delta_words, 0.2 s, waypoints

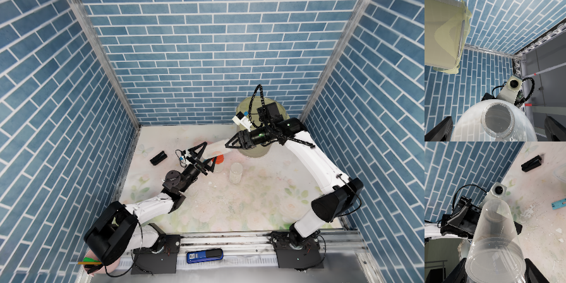R 68 552 425, -88 47 -2, 39 76 51, 56. L -18 590 427, 64 -31 70, -43 -90 -2, 93. Camera 903, -1 78 63, 100 1 0

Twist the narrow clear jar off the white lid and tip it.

R up 1 tipaway 2 ccw 1 tipleft 1 close 42 L left 6 down 4 away 4 tipnear 2 ccw 1 tipright 1 open 1
